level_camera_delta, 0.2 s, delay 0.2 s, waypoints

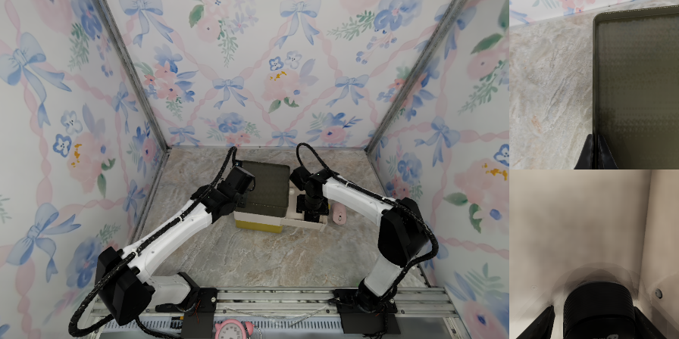R 238 759 409, 17 98 13, 98 -15 -16, 69. L -64 636 422, 2 72 69, 98 11 -14, 5. Camera 859, 1 77 64, 100 -1 0

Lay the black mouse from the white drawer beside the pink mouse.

R498498490496497503501 L500500500499499500495
